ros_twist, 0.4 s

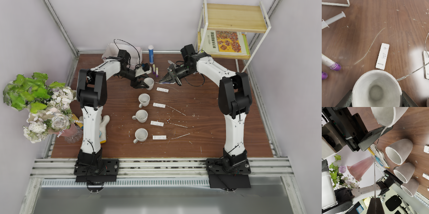R 384 3 166, -18 88 -44, -42 -48 -77, 1. L 462 84 60, 0 -78 -63, -100 0 0, 61. Camera -150 15 874, 48 -1 -88, -1 -100 1

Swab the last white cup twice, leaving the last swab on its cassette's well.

right_twist: {linear: {x: -0.064, y: 0.010, z: -0.010}, angular: {x: -0.30, y: -0.63, z: 0.20}}
right_gripper: {position: 0.000}
left_twist: {linear: {x: 0.000, y: 0.000, z: 0.000}, angular: {x: 0.00, y: 0.00, z: 0.00}}
left_gripper: {position: 0.056}
